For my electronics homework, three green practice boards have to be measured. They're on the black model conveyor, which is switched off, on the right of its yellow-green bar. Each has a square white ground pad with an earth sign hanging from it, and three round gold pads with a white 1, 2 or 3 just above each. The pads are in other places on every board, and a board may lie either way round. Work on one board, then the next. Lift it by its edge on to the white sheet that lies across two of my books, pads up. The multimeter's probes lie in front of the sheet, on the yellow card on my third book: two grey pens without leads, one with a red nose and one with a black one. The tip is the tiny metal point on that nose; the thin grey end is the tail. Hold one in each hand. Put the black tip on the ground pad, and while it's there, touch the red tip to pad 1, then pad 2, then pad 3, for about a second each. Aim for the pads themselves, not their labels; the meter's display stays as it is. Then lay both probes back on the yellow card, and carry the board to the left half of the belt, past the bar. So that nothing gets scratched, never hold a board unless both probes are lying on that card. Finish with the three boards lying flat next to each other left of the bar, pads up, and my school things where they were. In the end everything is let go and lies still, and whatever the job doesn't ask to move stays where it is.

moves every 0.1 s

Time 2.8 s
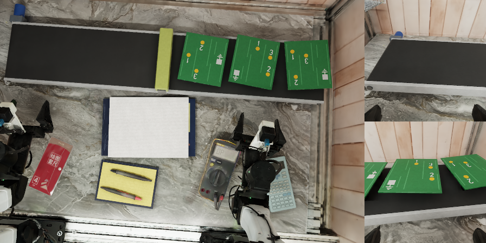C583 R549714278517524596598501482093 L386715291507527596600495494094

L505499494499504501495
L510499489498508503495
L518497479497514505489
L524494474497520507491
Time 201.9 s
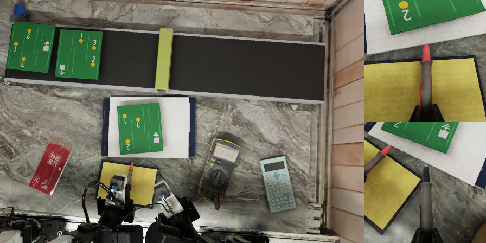C583 R487719224471577557589499546011 L454731230519576563597494478012

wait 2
L499506499500500501490
L497511499499500503490
L496514499499500505490
L497517499499500506490
L497516499499500506490
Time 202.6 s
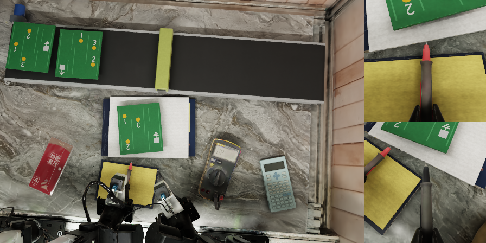C583 R487719224471577557589499546011 L453734230516576562597497478012

L498514499499500505490
L500509499
L500507499
L501506499500500501516
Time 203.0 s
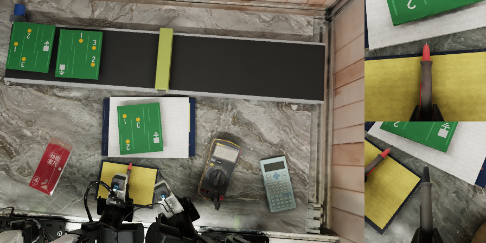C583 R487719224471577557589499546011 L452735230515577562598499478012

L501506499500500501516
L501506499500500501513
L501506499
L501504500
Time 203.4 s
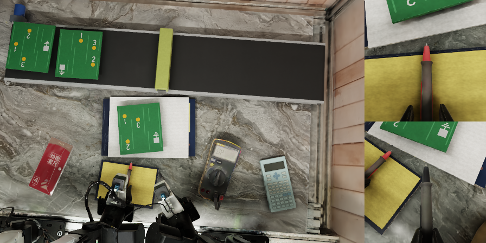C583 R487719224471577557589499546011 L452736229514577562597500478026

L501502500
hold
hold
L503493500500499497500
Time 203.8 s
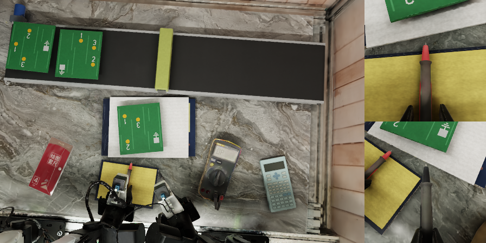C583 R487719224471577557589499546011 L452737229514577562597500477026

L505485501500499494500
L503475503501500492500
L502464505502501490500
L489462511504504495500
L474467515506507503500
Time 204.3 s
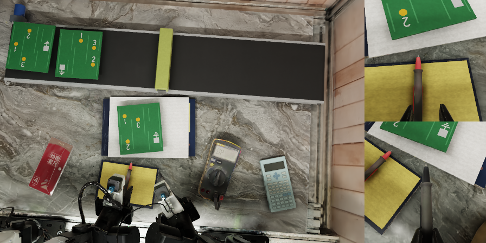C583 R487719224471577557589499546011 L454728230523574563597490476026

L472480514505506507500
R493502501501503502490 L468484515506508512500
R487503502501507503490 L465485516507510515500
R482503503501509504490 L461485518508510516500
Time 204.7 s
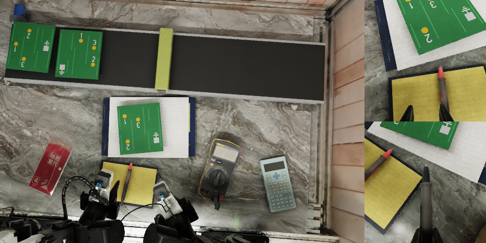C583 R486722223473578556590499545011 L444722235521572566595500469026

R472501506503515507490 L459483519509511516500
R462496510505520511490 L460483519509513518500
R461488512506519514490 L467487515508511516500
R458487514507522516490 L474489512508512515500
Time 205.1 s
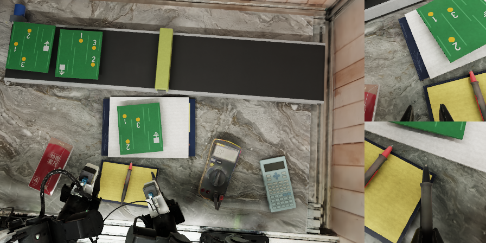C583 R478727223481579558595499532011 L433717241519570569591514461026

R457490513507525516490 L480493510508513515500
R459497511506524512490 L484495509509513514500
R466502510506522510490 L492495507509513512500
R483505509505516505490 L498495506509513510500
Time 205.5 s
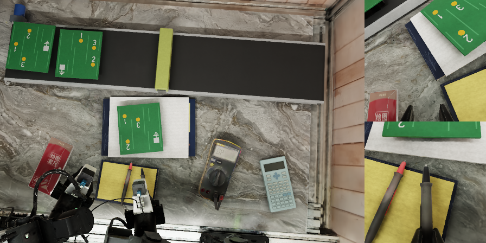C583 R467730224488577563599505513011 L428716242517568571583530452026

R494508507505510500490 L501494506510513508500
R499507506504505498490 L502493507510512507500
R498504505504503497490 L503492507510512506500
R497501505504502498490 L504492508510511506500
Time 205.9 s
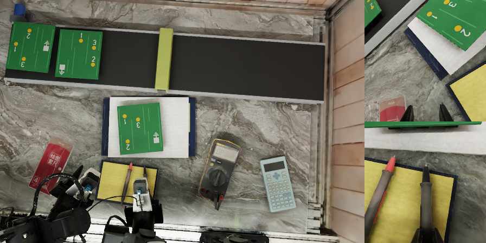C583 R468735224494578563600501507011 L428717243520565574572541445026

R497500505504501498490 L504492508511511505500
R497498504504501498490 L504491507511512505500
R496497505504501498490 L504490507511512505500
R496496505505500499490 L505489508511512504500
